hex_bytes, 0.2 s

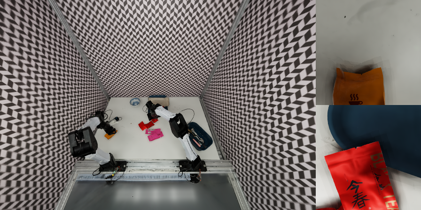R -52 845 530, -9 95 28, 93 -2 36, 71. L -429 841 393, 15 98 14, 73 -1 -68, 78. Camera 899, -1 78 63, 100 1 0

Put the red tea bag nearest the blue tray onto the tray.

7FD7F683B80C8157C537080080080080080080025E
